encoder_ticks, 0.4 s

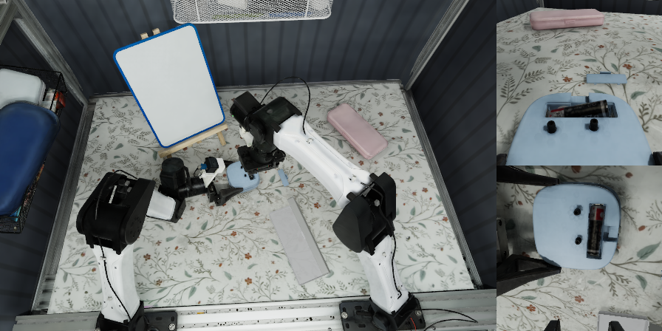R joints 36 130 128 -80 -6 19, 363 -12 131, 2 16 -99, 31 -94 -14, 29. L joints -16 128 48 59 57 18, 387 51 37, 28 -94 -18, -96 -28 1, 87. Camera 19 10 836, 45 0 -89, -5 -100 -2
2457,3529,3500,1134,1981,2264,29,1871,3504,2593,2719,2696,2254,87

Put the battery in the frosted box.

2481,3607,3557,1135,2069,2302,20,1869,3503,2585,2715,2699,2258,77
